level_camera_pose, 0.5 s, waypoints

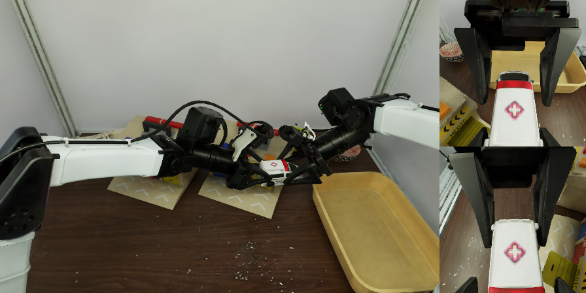R 155 460 483, -80 59 -9, -10 2 100, 64. L 104 456 478, 92 39 10, 12 -2 -99, 44. Camera 669, 0 63 78, 100 0 0
R539615371420559491490502600064 L526614370592539510512498401044

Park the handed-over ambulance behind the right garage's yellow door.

R546610371420560491490502600065 L526614369592539510512498401000
